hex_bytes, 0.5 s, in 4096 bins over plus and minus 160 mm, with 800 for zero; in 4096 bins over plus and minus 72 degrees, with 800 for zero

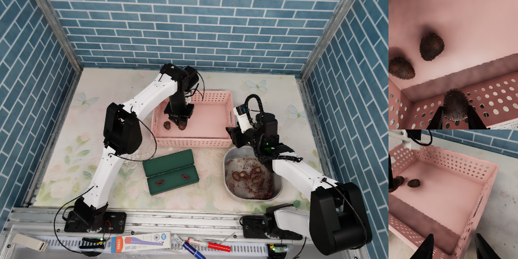R 168 746 475, -43 53 73, 87 2 49, 48. L -31 785 512, 10 99 -13, 95 -13 -27, 29. Camera 877, 2 85 53, 100 -2 0

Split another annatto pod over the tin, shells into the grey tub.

8794DA8F3943A016E17AA6FF98256D5C36C4369C20
